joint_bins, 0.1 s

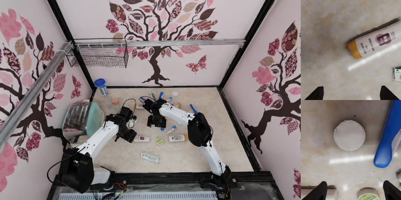R joints 46 133 117 -72 0 53, 321 27 52, 1 2 -100, -14 -99 -2, 73. L joints -21 78 56 -59 2 7, 233 209 99, 15 -8 -99, -48 -88 0, 73. Camera -127 63 881, 64 0 -77, -1 -100 -1

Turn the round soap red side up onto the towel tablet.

126 136 143 123 127 116 204 128 128 128 128 128 128 205
